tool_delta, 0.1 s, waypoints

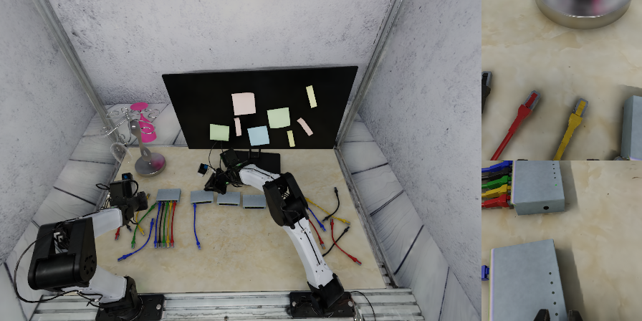R -150 824 585, -77 63 5, 8 1 100, 11. L -428 805 516, -19 69 70, 97 1 25, 34. Camera 877, 0 74 67, 100 1 0

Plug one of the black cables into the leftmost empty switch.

R499494499501501499500 L504486508495501504501
